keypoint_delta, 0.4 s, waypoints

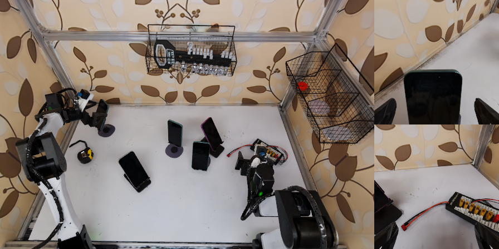R 268 782 474, 9 23 97, 99 5 -11, 93. L -415 737 697, 67 40 63, 68 3 -74, 93. Camera 883, 0 77 63, 100 0 0

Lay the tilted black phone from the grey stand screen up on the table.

R500500500 L505505505496506504493504500
